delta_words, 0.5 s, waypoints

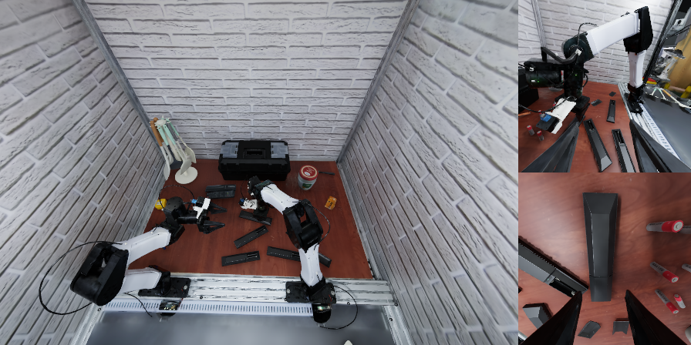R 7 876 441, -5 100 3, 27 -2 96, 59. L -153 706 342, 100 3 -1, 0 -15 -99, 69. Camera 932, 0 77 64, 100 1 0

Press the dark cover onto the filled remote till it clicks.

R left 3 down 44 near 2 tipnear 2 cw 1 tipright 1 open 1 L right 20 up 39 near 16 tipnear 21 cw 1 tipright 1 open 1
